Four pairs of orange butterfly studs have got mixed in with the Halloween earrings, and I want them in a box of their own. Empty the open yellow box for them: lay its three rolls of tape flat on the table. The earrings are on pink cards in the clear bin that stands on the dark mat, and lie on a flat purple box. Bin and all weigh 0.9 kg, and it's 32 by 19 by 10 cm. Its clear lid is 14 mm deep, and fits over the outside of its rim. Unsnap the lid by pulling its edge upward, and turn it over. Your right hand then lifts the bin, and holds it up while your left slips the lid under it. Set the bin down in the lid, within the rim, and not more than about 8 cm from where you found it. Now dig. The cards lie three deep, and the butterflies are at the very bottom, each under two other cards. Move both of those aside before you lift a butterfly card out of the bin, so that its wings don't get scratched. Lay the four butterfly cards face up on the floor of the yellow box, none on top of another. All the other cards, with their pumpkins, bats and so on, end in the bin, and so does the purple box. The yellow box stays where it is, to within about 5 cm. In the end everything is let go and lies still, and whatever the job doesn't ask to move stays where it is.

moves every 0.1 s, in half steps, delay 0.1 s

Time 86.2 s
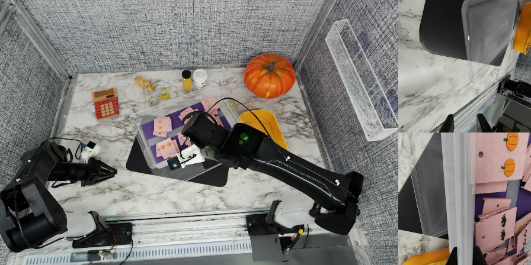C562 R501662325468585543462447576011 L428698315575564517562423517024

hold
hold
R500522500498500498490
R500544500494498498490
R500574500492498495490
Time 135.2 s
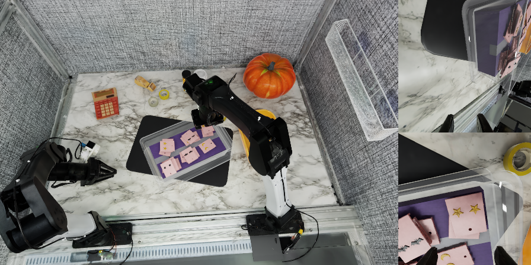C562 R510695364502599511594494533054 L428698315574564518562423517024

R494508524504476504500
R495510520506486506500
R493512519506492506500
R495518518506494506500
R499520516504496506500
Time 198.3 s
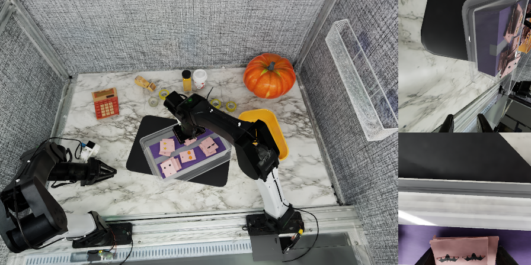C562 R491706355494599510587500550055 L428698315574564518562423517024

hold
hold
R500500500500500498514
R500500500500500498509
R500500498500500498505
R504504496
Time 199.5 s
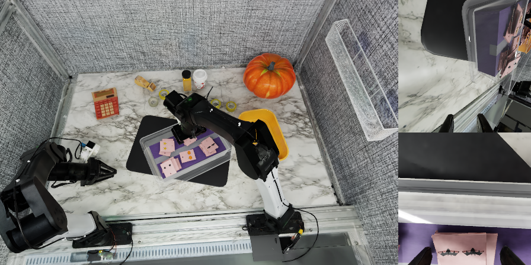C562 R491704355495599510587500549065 L428698315574564518562423517024

R473420486502536500500
R452442468500542498500
R440476449496542496500
R442504442494540494500
R469512460495532492500
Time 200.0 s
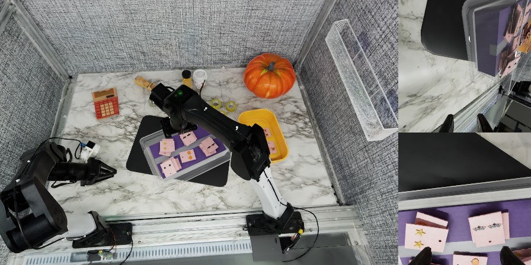C562 R480694351494599512595502531065 L428698315574564518562423517024

R476506472498530494505
R477496482500528496505
R473494484502524498500
R471498480502520498500
R478502476500516496500
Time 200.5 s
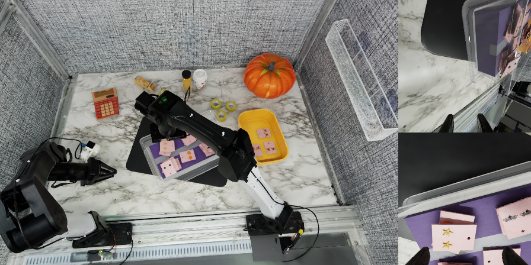C562 R473695347496599512598502517069 L428698315574564518562423517024

R489502485500512496500
R497506492502510496500
R502510494502508496500
R498514494502506496500
R496516494
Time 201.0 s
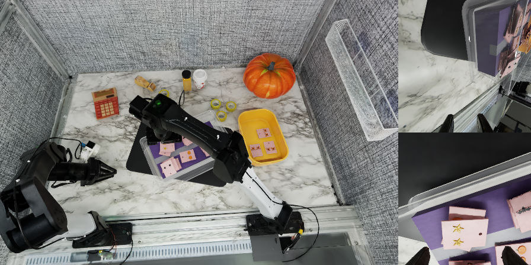C562 R471696345499599511599500512069 L428698315574564518562423517024

R496514496
R496518496
R498516498
R496508500
R494500500
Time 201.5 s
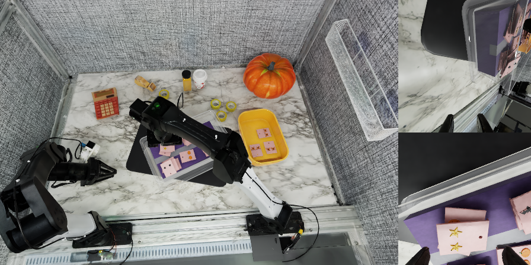C562 R471699344500599510599499511069 L428698315574564518562423517024

R496500500
hold
hold
hold
hold
hold
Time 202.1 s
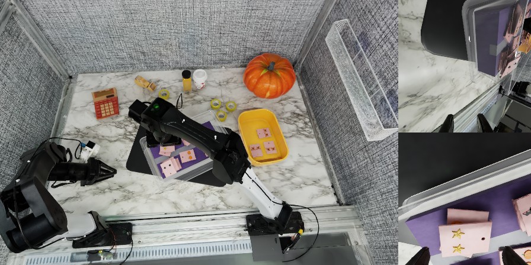C562 R471699344500599512599499511069 L428698315574564518562423517024

R500496500
R500496500
R500496500
R500496500
R500496500
R500496500
R500496500
R500496500
R500496500
R500496500
R500496500
R500496500
R500496500
R500496500
R500496500
R500496500
R500500500
R500504500
R502514498
R500516500
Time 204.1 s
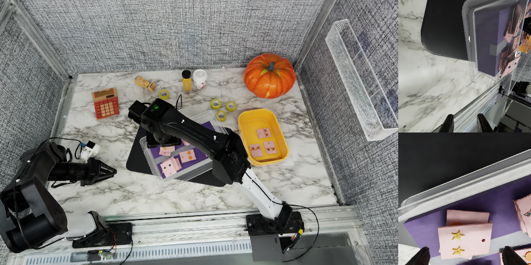C562 R471701344501599512599498511069 L428698315574564518562423517024

R498510500
R494506504504500506500
R496506504504500506500
R496504502
R494502504
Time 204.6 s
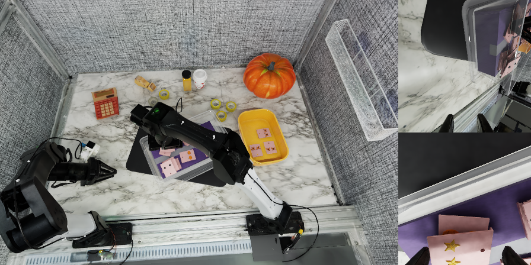C562 R472704343501599511599497511069 L428698315574564518562423517024

R494502504
R496502502
R496500502
R496498502
R498496502
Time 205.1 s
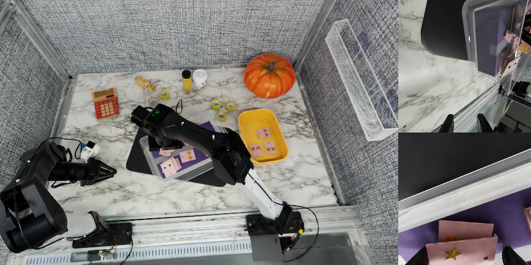C562 R471706344500599512599498511069 L428698315574564518562423517024

R498496500
R500496500
R498494500
R498494500
R498496500
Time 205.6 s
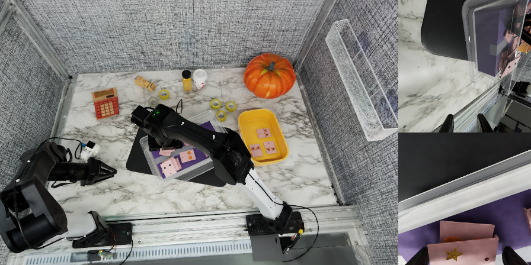C562 R471705344500599513599499511069 L428698315574564518562423517024

hold
hold
hold
hold
R500500500498500498481
R500500500498500498481
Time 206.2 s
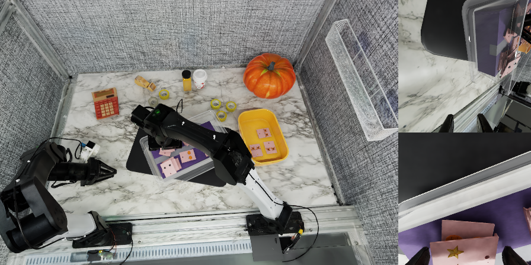C562 R471705344499599513599499511061 L428698315574564518562423517024

R500500500498500500489
R500504500498500500495
R500506500498500498495
R500504500498502498495
R500504500500502500505
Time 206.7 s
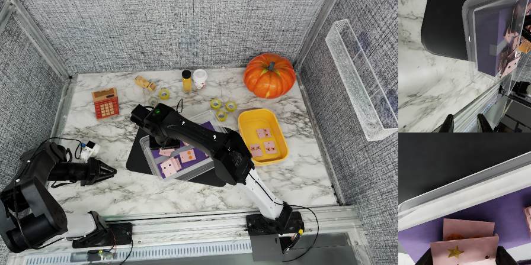C562 R471704344499599513599500511055 L428698315574564518562423517024

R500510500
R502514498
R502512498
R502510500
R500508500
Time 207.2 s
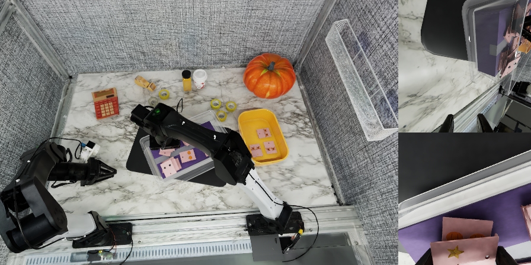C562 R471704344499599513599500510055 L428698315574564518562423517024

R500506500
hold
hold
R500478500
R500454500
R523436516
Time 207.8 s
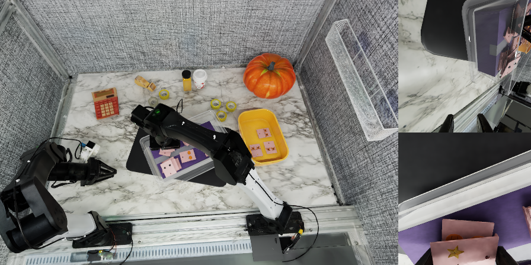C562 R471703344498599513599500510055 L428698315574564518562423517024

R552434528
R582460534496498494500
R597466545
R595462547
R560462533504494506500
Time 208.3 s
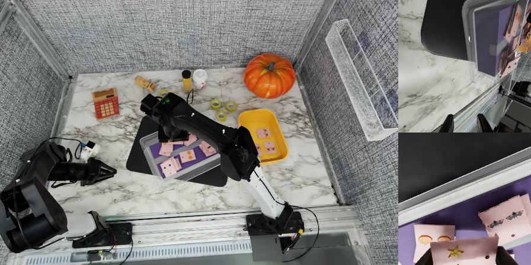C562 R484699351503599510600496507055 L428698315574564518562423517024

R550466534505492508500
R553470540505492508500
R567474545506492506500
R553470540506494506500
R553476540508494507500
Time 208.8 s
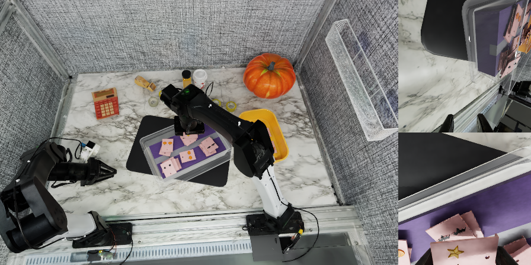C562 R497698358503600509600497507055 L428698315574564518562423517024

R547482536507492509500
R544488529506492506500
R532496526508492507500
R516502523507494509500
R507504513508494507500
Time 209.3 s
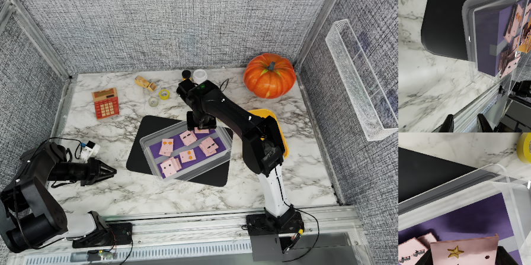C562 R506702362502600509600497508055 L428698315574564518562423517024

R499494512507494509500
R497490512507496509500
R497488510507496509500
R497490508508496507500
R499490508508496507500
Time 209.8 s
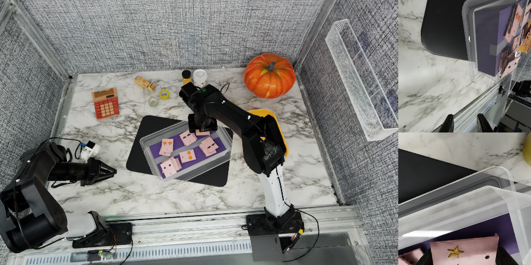C562 R505707363501600510599498510055 L428698315574564518562423517024

R497486508508498507500
R497490508506498504500
R499494508506498504500
R499494508506498504500
R499494508504498504500
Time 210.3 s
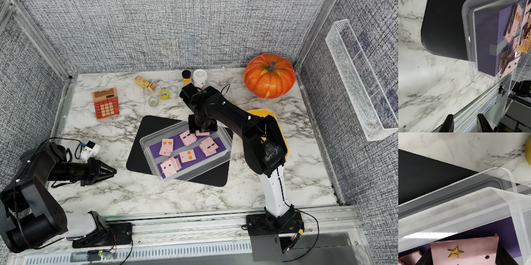C562 R505707363500599511599499510055 L428698315574564518562423517024

R500494506
R500494506
R500494506
R500494506
R500494506
R500494506
R500494506
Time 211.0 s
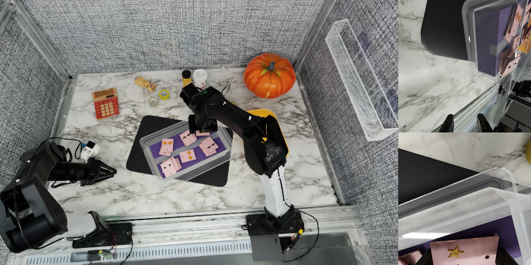C562 R505707363499599511599500511055 L428698315574564518562423517024

R500494506
R500494506
R500494506
R500494506
R500494506
R500496504
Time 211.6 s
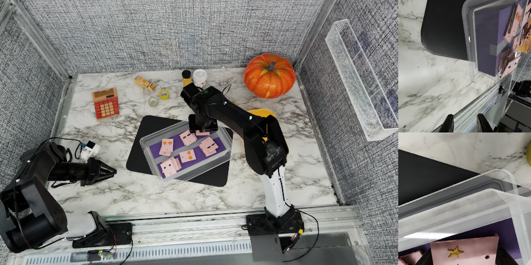C562 R505707363498599512599501511055 L428698315574564518562423517024

R500496502
R500496500
R502496500
R502496498
hold
R502496498
R500496496
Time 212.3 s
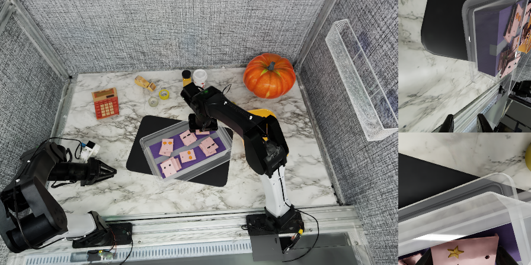C562 R505706364498599513599501511055 L428698315574564518562423517024

R500498496
R500498496
R500498496
R500498496498500500514
R500498496500500500509
R500498498500500500505
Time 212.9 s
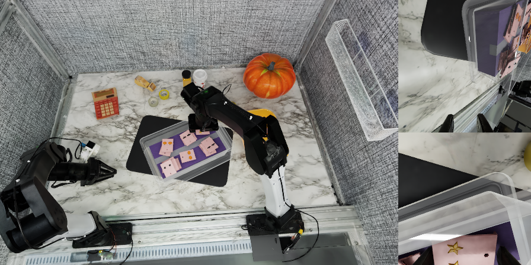C562 R505706364498599513599500511066 L428698315574564518562423517024

hold
hold
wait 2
R500478500
R500456500
R477434488504504500500
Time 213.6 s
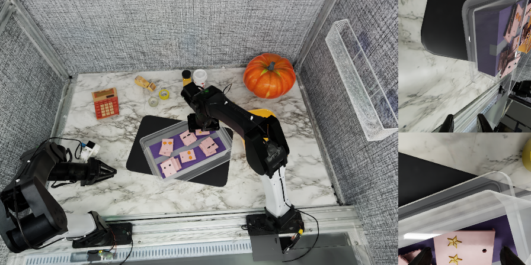C562 R505703364498599513599500511065 L428698315574564518562423517024

R456430475506506500500
R437454457506508498500
R426478446504508496500
R426500446502510496500
R450514466500512494500
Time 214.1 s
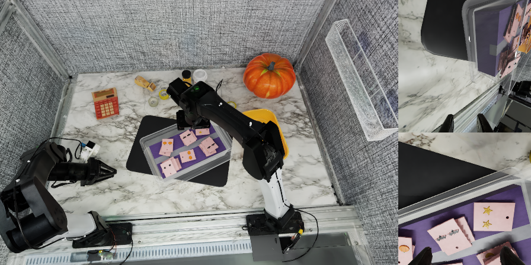C562 R493691357495598519599503511065 L428698315574564518562423517024

R450526472498512494495
R444536470499514492495
R431536463499512492500
R440534465499508492500
R450534468499508492500
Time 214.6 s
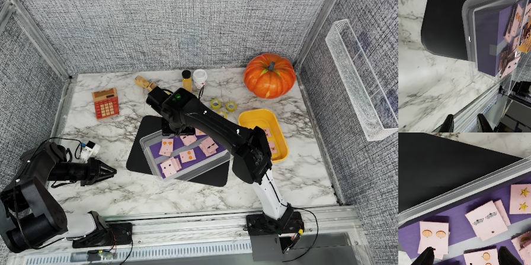C562 R479691351495598522600503507060 L428698315574564518562423517024

R464534477499510490500
R465536481501510490500
R467538482501508492500
R474538478499506490500
R485536487499506492500
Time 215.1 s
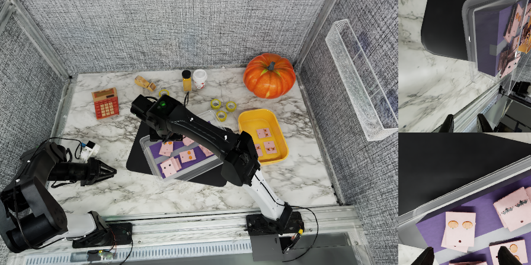C562 R472691346496597523600503504060 L428698315574564518562423517024

R492540495499506492500
R498546498499506492500
R496552498499504490500
R494556496499502492500
R492556495499502492500
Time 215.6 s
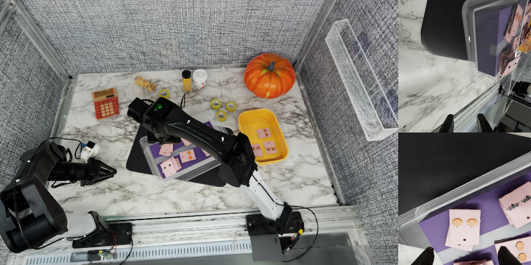C562 R471692346497597524600503502060 L428698315574564518562423517024

R494558496497502492500
R494548500498502494500
R494544500498500494500
R496544498499500492500
R496540498498500494500
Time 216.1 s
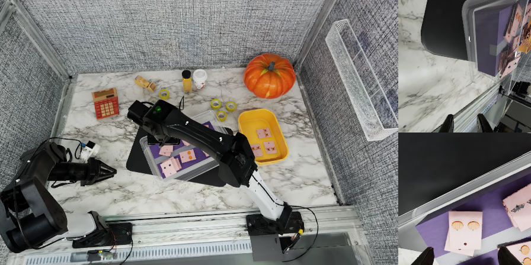C562 R471695346497597523600502502060 L428698315574564518562423517024

R496540498498500494500
R498538498499500492500
R496532498498500494500
R498524498
R498514500
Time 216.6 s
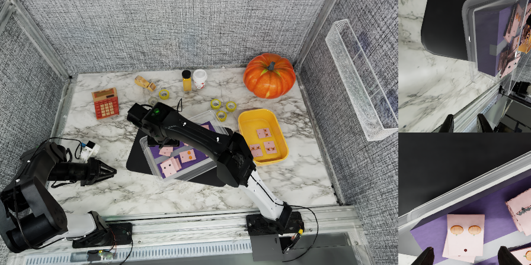C562 R471699346500597523600499502060 L428698315574564518562423517024

hold
hold
hold
R502510500
R502516500
R502518500
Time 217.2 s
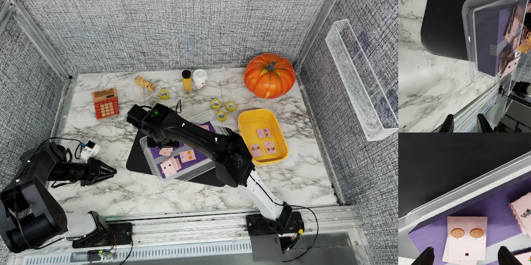C562 R471701345501597523600499502060 L428698315574564518562423517024

R500512502
R496510504
R498512502
R498510502500502502500
R498508502
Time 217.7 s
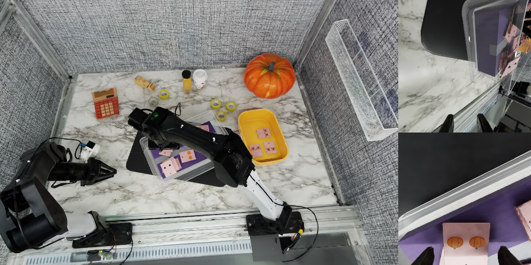C562 R471705345501597522600498502060 L428698315574564518562423517024

R498506502
R500506502
R502504500
hold
hold
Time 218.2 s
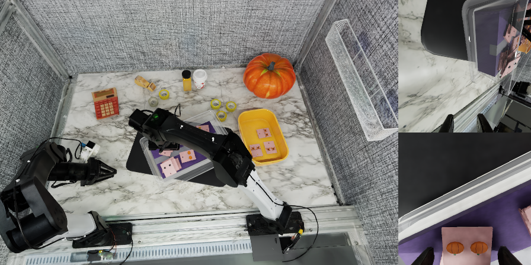C562 R470705346501597523600499501060 L428698315574564518562423517024

hold
hold
R502498500500500500478
R500498500500500500478
R500498500500500500488
R502498500500500500495
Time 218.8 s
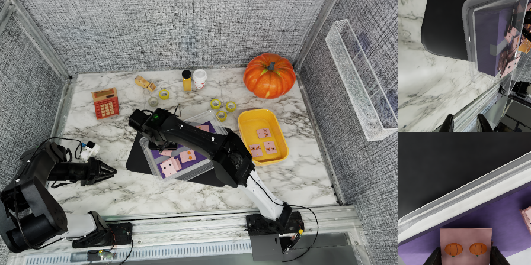C562 R470706346501597523600499501043 L428698315574564518562423517024

R502498500500500500495
R502498500500500500495
R502498500500500500505
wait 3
R502474500
R502450500
R525434512
R548428526
R576454532
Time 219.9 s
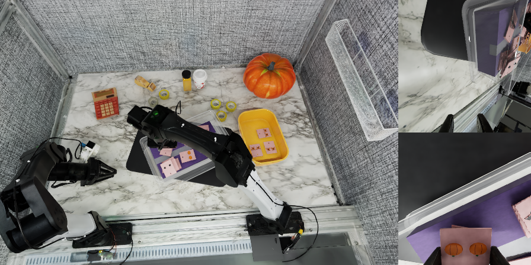C562 R472700346501597523600499501043 L428698315574564518562423517024

R587462539
R576466536
R544470527503494508500
R520486522505492510500
R509498515505492510500
